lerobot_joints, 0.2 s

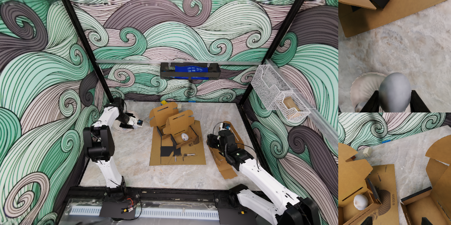R joints 24 57 36 -18 13 28, 299 -213 160, 79 10 -60, -6 -97 -25, 67. L joints 8 107 87 -58 18 110, 401 305 114, 24 -28 -93, -93 21 -30, 40. Camera -139 30 882, 65 4 -76, 5 -100 -1
{"right_j1.pos": 23.9, "right_j2.pos": 56.6, "right_j3.pos": 35.8, "right_j4.pos": -18.1, "right_j5.pos": 12.9, "right_j6.pos": 28.3, "right_grip.pos": 72, "left_j1.pos": 8.0, "left_j2.pos": 107.4, "left_j3.pos": 87.3, "left_j4.pos": -58.1, "left_j5.pos": 18.2, "left_j6.pos": 110.2, "left_grip.pos": 44}

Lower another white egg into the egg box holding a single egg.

{"right_j1.pos": 21.1, "right_j2.pos": 52.8, "right_j3.pos": 35.6, "right_j4.pos": -14.6, "right_j5.pos": 4.1, "right_j6.pos": 20.5, "right_grip.pos": 72, "left_j1.pos": 3.0, "left_j2.pos": 101.7, "left_j3.pos": 83.3, "left_j4.pos": -59.1, "left_j5.pos": 19.2, "left_j6.pos": 109.4, "left_grip.pos": 39}
